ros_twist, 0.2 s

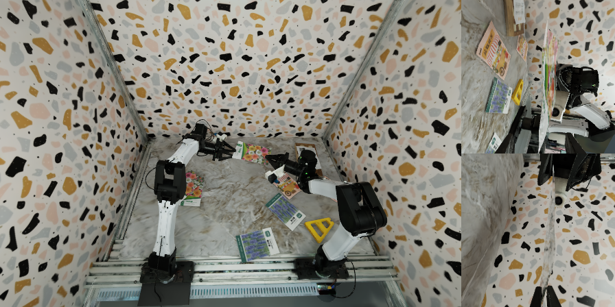R 430 -125 200, 60 79 -15, 6 14 99, 5. L 462 41 198, -11 -97 -20, 1 -20 98, 40. Camera -132 77 902, 64 -3 -76, -3 -100 2

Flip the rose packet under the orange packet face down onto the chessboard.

right_twist: {linear: {x: -0.019, y: -0.047, z: 0.010}, angular: {x: 0.16, y: 0.21, z: -0.08}}
right_gripper: {position: 0.000}
left_twist: {linear: {x: -0.003, y: 0.028, z: 0.010}, angular: {x: 0.01, y: 0.02, z: 0.00}}
left_gripper: {position: 0.044}
